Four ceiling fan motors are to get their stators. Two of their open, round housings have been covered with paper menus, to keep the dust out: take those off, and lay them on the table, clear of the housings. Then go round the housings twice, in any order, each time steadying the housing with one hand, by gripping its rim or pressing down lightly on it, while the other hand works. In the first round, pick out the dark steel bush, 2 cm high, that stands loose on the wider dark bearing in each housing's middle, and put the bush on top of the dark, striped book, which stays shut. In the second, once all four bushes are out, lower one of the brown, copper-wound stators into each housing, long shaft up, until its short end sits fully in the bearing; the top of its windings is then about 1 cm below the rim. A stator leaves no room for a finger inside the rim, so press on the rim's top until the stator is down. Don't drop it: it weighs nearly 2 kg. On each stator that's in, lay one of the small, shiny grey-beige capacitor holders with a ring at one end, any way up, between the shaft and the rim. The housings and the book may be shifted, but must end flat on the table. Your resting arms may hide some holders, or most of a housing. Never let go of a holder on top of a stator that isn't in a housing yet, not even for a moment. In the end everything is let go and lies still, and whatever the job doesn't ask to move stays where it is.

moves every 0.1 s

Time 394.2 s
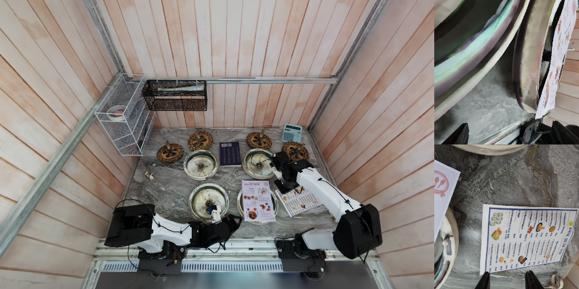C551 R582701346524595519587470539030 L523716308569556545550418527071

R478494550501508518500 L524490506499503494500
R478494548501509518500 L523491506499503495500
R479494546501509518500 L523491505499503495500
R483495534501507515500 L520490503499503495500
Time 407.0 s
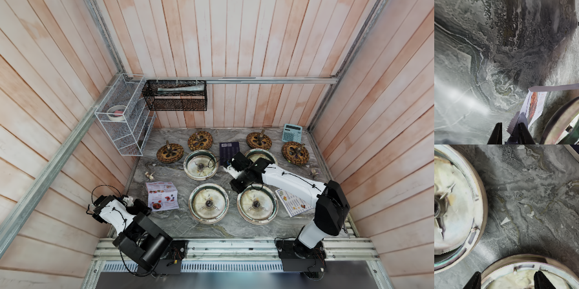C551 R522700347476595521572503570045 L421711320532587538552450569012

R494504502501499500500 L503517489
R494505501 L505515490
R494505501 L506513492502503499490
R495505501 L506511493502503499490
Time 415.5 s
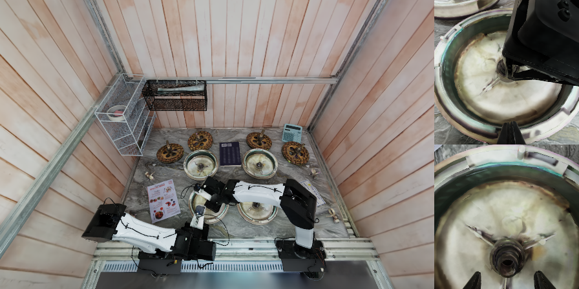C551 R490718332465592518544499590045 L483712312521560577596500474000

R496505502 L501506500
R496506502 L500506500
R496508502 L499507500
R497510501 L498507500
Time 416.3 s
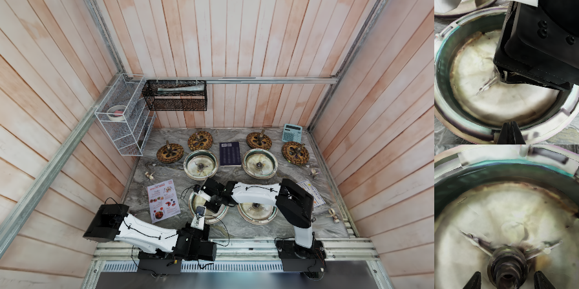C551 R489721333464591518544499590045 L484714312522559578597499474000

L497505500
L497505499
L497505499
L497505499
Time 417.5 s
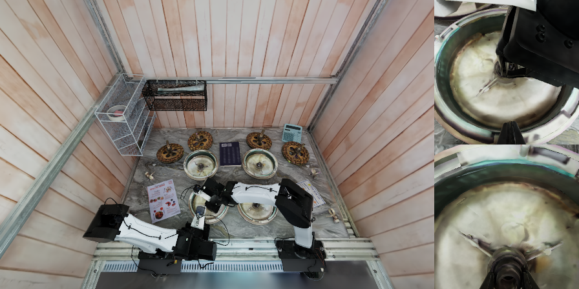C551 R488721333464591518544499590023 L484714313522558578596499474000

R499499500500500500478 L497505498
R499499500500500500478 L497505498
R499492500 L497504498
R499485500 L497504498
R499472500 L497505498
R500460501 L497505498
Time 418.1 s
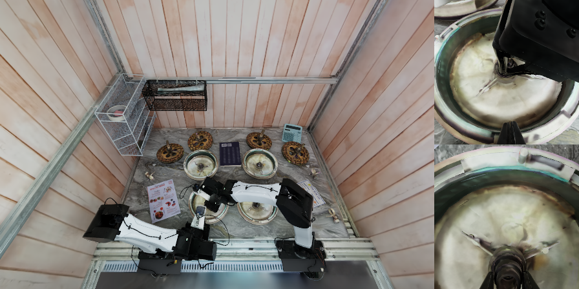C551 R488719333465592518544499590023 L484714313522558578596499474000

R505455510501503501490 L497505498
R512453519501505501490 L497504498
R514459520501506501490 L497505498
R519464528501507501490 L497505498
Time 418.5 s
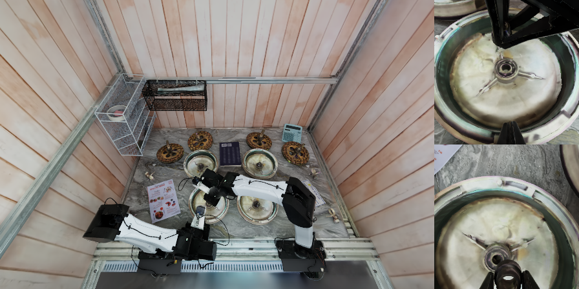C551 R489709338466592519547499588023 L484714313522558578596499474000

R521468531501508501490 L497505498
R521470532501508501490 L497504498
R521472536501508502490 L497504498
R521476537501508502490 L497505498
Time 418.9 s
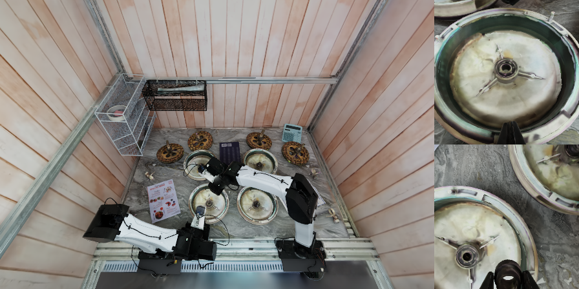C551 R495704349468592522556499583023 L484714313522558578596499474000

R521480538501507501490 L497504498
R521487539501507501490 L497505498
R519495539501507500490 L497505498
R520503538500507499490 L497504498
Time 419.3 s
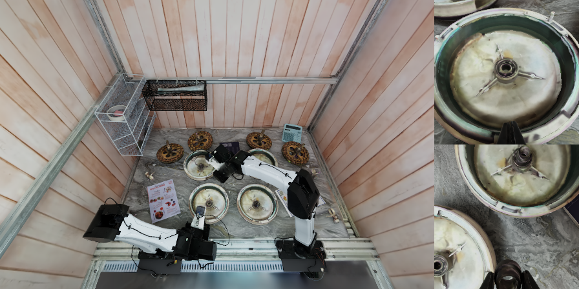C551 R500700361469591527564499577023 L484714313522558578596499474000

R514504526499504499490 L497505498
R513503527500504500490 L497496496
R512502531500504501490 L496488495
R513503538501506501490 L496480494
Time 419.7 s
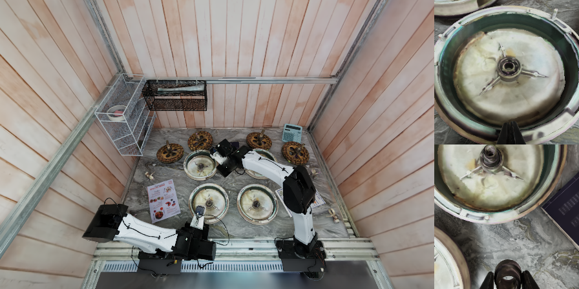C551 R506703372472592528570499572023 L482713312520560577597501474000

R511502530501504501490 L499480495
R511505530501505500490 L506478496500501498500
R509506533501505501490 L509479498501502497500
R508508540501506501490 L512477498502503496500
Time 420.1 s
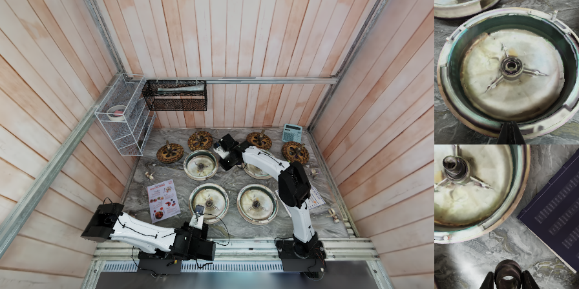C551 R509706380474592530574499567023 L482711311519562576596503474000

R508507531501505501490 L512479498502502496500
R508509531501505500490 L514480499502503496500
R505511532501506501490 L516481500502505497500
R502512538502507501490 L519480500503506497500
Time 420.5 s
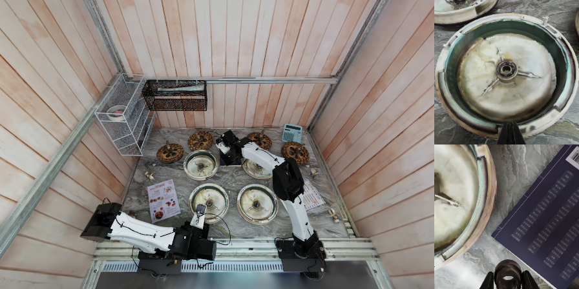C551 R511711391476592531578499562023 L483708311521562576596503471000

R503510526501505500490 L518481500502505495500
R506510524501506500490 L520481501502504494500
R504508521501505501490 L520482501502504494500
R503507523502505501490 L521481501502504494500
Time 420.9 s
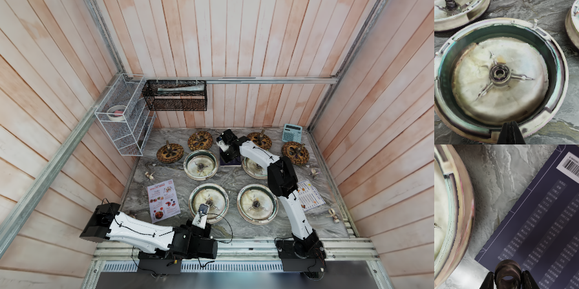C551 R511716399477592532581500559023 L486707311524561575594504466000

R504509521501505500490 L521481501502504493500
R504507518501505500490 L520482501501503493500
R504503514501504500490 L517483501501502493500
R505502508501503500490 L518483500501502493500
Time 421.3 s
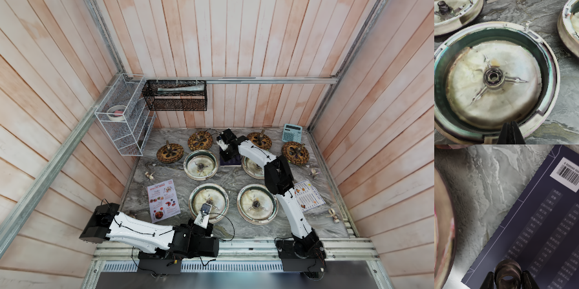C551 R510720403477592533583500556023 L488706311526561574593505463000

R505503505 L519482501502503493500
R505505505 L520481501502503492500
R505508505 L521481501502503493500
R506512504 L521481501502503493500
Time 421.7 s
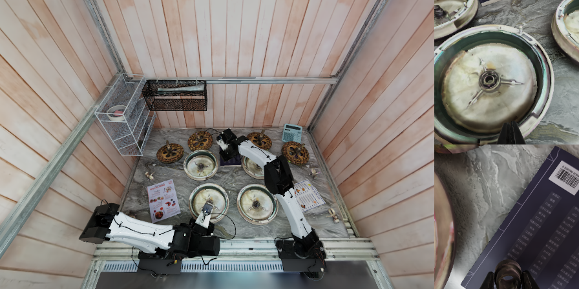C551 R510720404477591534583501556023 L490706312528561574592505461000

R506512503 L520482501501503493500
R507510502 L517483501501502493500
R506507503 L514484501501501493500
R506505503 L513484500501500493500
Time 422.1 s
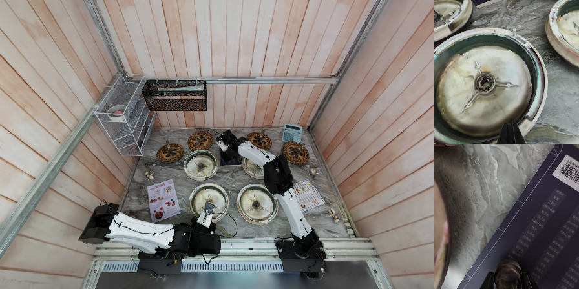C551 R510722403477591533583501556023 L492705312530561573591505458000

R506504503 L512484500501500493500
R506504503 L512484501501499493500
R506504502 L510486501501499494500
R504502502 L506491501502499496500
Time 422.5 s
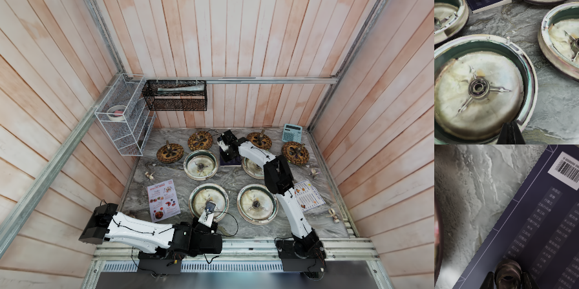C551 R511723404478592534584500555023 L494702312533560573591501458000

R502501501 L502495501
L500498501
L499498501
hold
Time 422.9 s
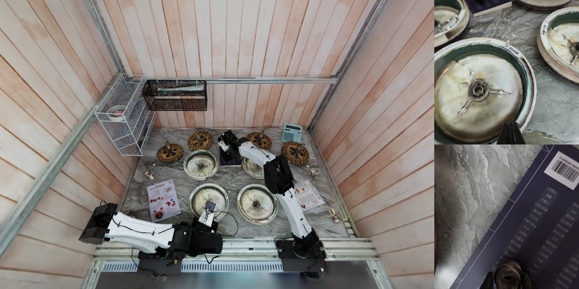C551 R512723404478591534584500554023 L495701312533559574591501459000

hold
hold
hold
hold
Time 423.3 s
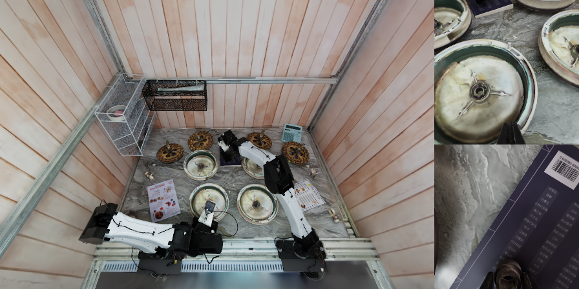C551 R512723404478591534584500554023 L494701312533558575591500460000

hold
R500499500500500500516 L507500501500504500500
R499499499500500500516 L514499502500506500500
R501484497500500500514 L521499503500509499500
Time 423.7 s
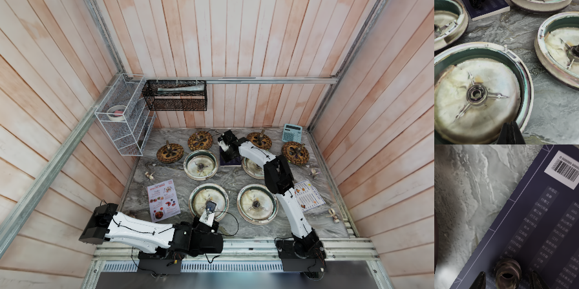C551 R512723404478591534584500554037 L496700313535557575591500458000

R503470494 L525501502500510500500
R504470495 L520503500499509500500
R507462486 L519504499499509500500
R510453478505501503500 L520503500499509499500
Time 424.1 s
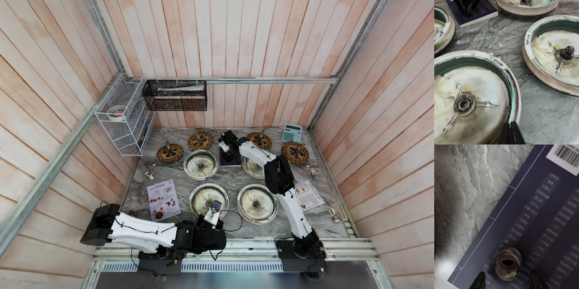C551 R514722400481593531584500554038 L502700313540556573588500452000

R511453476505501503500 L518504500499509500500
R510454475507501504500 L518505500499509500500
R508461474508501505500 L518505500499509500500
R510471467506501503500 L518506500499509500500
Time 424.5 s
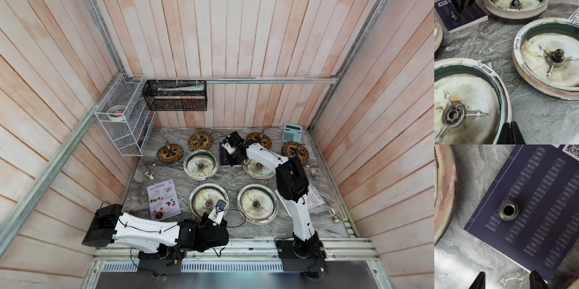C551 R520714390480593533585499553038 L506700314544555571585501447000

R511471467507502504500 L518506500499510500500
R510469469508502505500 L519505500499510499500
R512469468508502505500 L519505500499510499500
R506473481507502504500 L514506499499508499500
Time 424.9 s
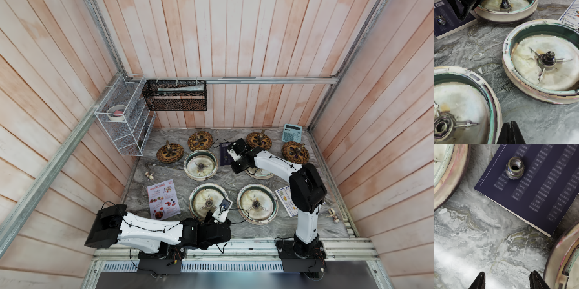C551 R525709378480591535586499552038 L511700315548555569582501442000

R507476480507502504508 L514505498499508499500
R510480476507502504508 L515505499499509499500
R517482464506502503505 L517506500499509499500
R510479476506502504500 L514506500499508499500
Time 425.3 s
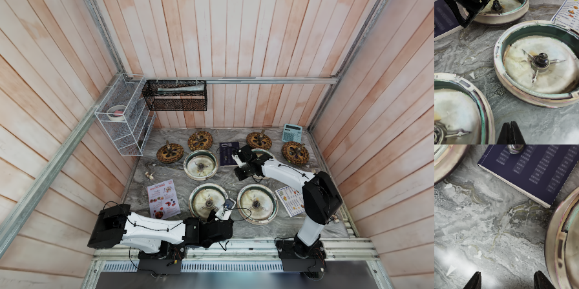C551 R530707368480590538586498550045 L514701315551555566579501439000

R509478478507502505500 L515505499500508499500
R511483476506502504500 L516504499500509499500
R517488465505502503500 L517504500500509499500
R511486476505502503500 L514503499499508498500
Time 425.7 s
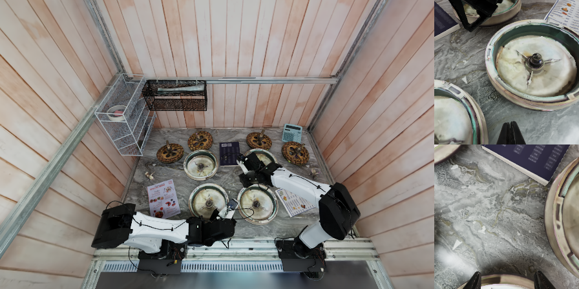C551 R535705358478589541587499549045 L518702316554555564576502435000

R511486477505502503500 L516501499499508497500
R514490474505503503500 L518501499499509497500
R519494464505502503500 L520502500500509497500
R514492475505502503500 L517500500500508497500
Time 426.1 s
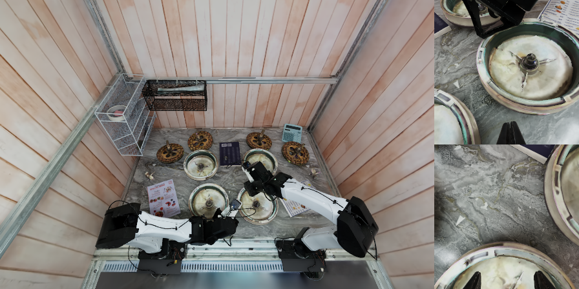C551 R540704348477587544588499548045 L521704316556555562573503432000

R513494477505503503500 L519498500500508496500
R514500475504503502500 L520498501500509496500
R517505468503503502500 L522499501500509496500
R514500476504503502500 L519497500500508496500
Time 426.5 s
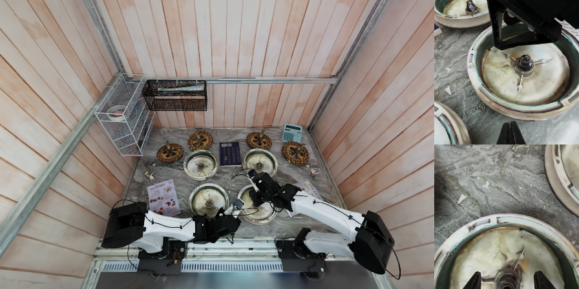C551 R544706339476585546588499547045 L524706317558555559570503428000

R512499482504503502500 L519495499500508495500
R511501484503503501500 L518495499500507495500
R511503484502502501500 L516496500500507496500
R510501486 L515497500500506496500
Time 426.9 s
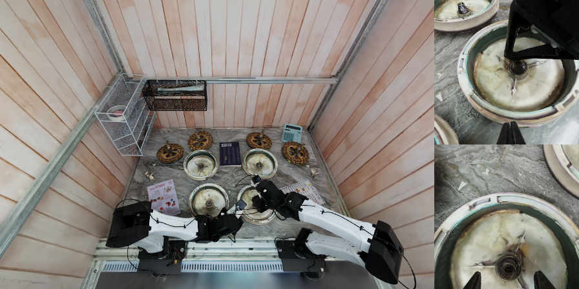C551 R547707334476584549589500545045 L527707317561555557567503426000

R509500489 L514495500500506496500
R508500490 L513495500500506496500
R507501491502502500500 L512495500500505496500
R507501491 L511495500500505496500
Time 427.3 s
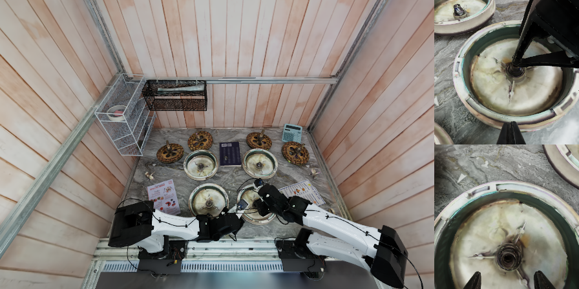C551 R549708330475584549589500545045 L528707317562555556566503425000

R507501492 L511496500500505496500
R507500493 L511496500500505496500
R505499496 L510495500499505496500
R504498497 L509495499499504496500
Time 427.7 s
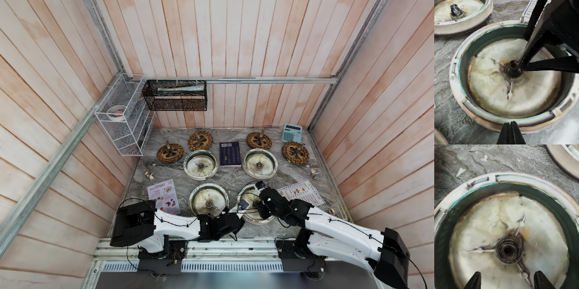C551 R550709328476583550590500544045 L529707317563555556565503424000

R503498499 L509494499500504496500
R503497499 L508494499500504496500
R502497499 L508495499500504496500
R502497499 L507496500500503497500
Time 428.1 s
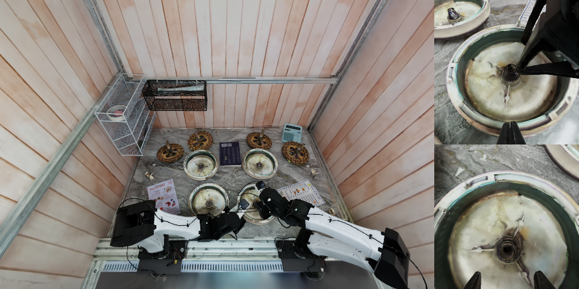C551 R550709328476583550590499544045 L530706317565553554563501423000

R502498500 L504498500
R502499500 L502499499
hold
hold
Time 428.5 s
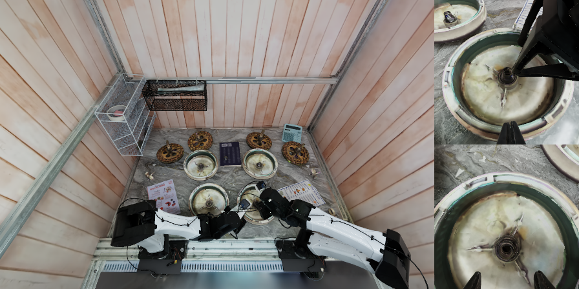C551 R550708328476583551590499543045 L531706317567552553562501422000

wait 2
R497510503 L501509503
R495518506 L503516504
R493522508 L504521505
R492513509 L501516503
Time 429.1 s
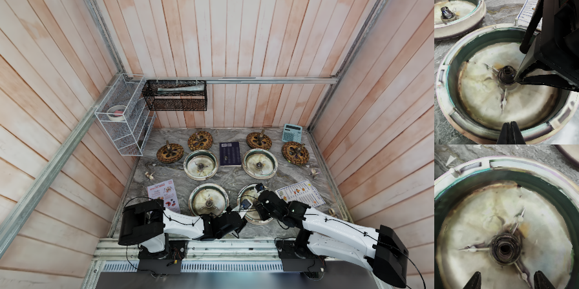C551 R551714328479584549590498543045 L533709318566553554563501422000

R491507510503500503500 L499511501
R490504510503499504500 L497509500
R491506509502499503500 L496512499
R493505507502499502500 L495513499
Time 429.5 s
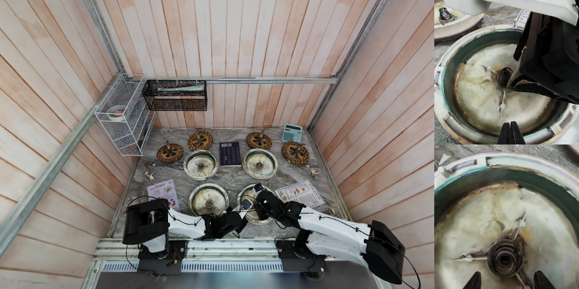C551 R550718330479584550590498542045 L534711319567551554562500422000

R493504506502499503500 L494512499
R493504506502498503500 L494512499
R494506505 L494513499
R494507505 L494514499
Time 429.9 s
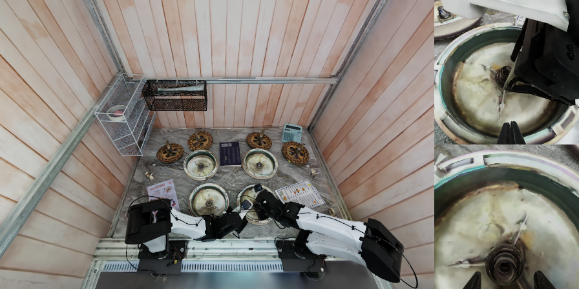C551 R550720331478583551591498542045 L534712319567551554562500422000

R493505505 L493513499
R493502504 L493511499
R493499504 L493509499
R494498502 L494509499
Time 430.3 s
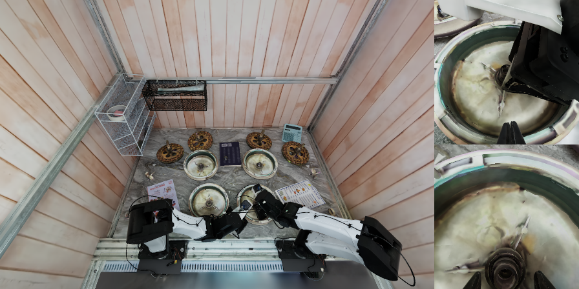C551 R549721331478583551591498542045 L534713319567551554562500422000

R495499502 L494509499
R495500501 L494508499
R496500501 L496505499
R497500500 L496506499
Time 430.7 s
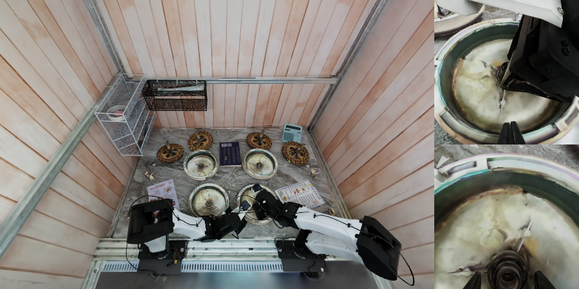C551 R548721332477583551590499543045 L533713319568551554562500422000

L496505499
L497505499
L497505499
L497505499
L497505499
L497505499
L497505499
L497505499
L497505499
L497505500
L497504500
L498504500
L498503500
L498503500
L498503500
L498503500
L498503500
L498503500
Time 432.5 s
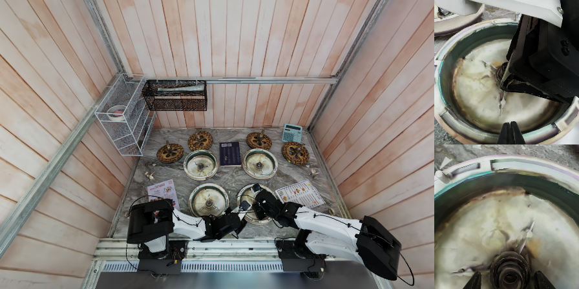C551 R548721332476583551590499544045 L533713319568550554562500422000

R500500500500501500460 L498503500
R501500500500501499460 L498503500
R501500500500501499475 L498503500
R501500500500500499478 L498503500
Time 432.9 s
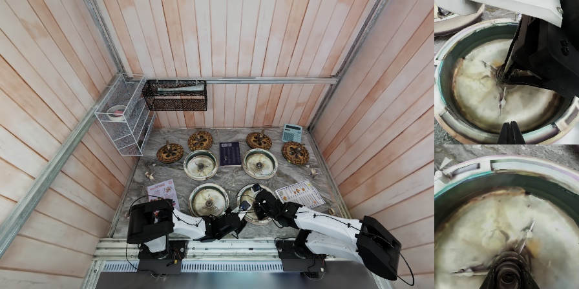C551 R548721332476583551590499544023 L533713319568550554562500422000

R501500501500501499478 L498503500
R501500500500501499478 L498503500
R500493500 L498503500
R501486500 L498503500
R500472500 L498503500
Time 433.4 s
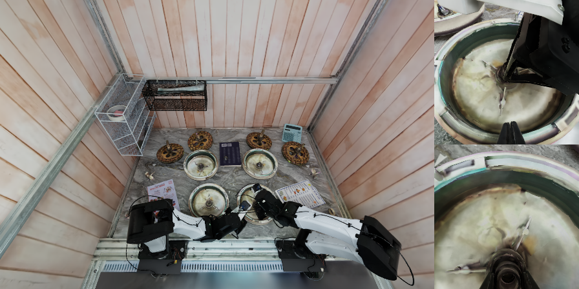C551 R549721331478584550590498543023 L533713319568550554562500422000

R498459502 L498503500
R495454514501499503490 L498503500
R495459523 L498503500
R497473521 L498503500
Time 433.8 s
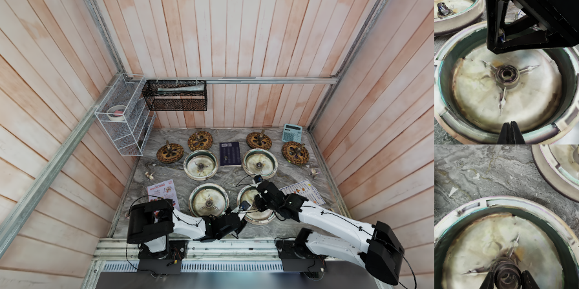C551 R548707337478582552592499540023 L533713319568550554562500422000

R491480523499496500490 L498503500
R487481526499495501490 L498503500
R483478532500495502490 L498503500
R480477537501495503490 L498503500
